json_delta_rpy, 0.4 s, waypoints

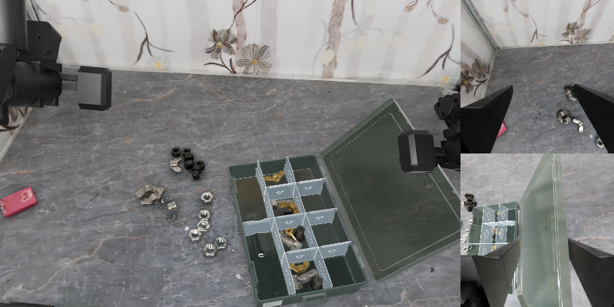R 320 -291 190, 45 32 -83, 24 -94 -23, 56. L 353 304 289, 77 1 -64, -1 -100 -3, 83. Camera -120 2 701, 64 5 -76, 8 -100 0

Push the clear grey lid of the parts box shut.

{"right": {"position": {"x": -5.7, "y": 18.5, "z": 14.2}, "rotation": {"roll": 0.5, "pitch": 0.0, "yaw": 0.0}, "grip": 0.65}, "left": {"rotation": {"roll": 0.0, "pitch": -0.1, "yaw": 0.0}}}
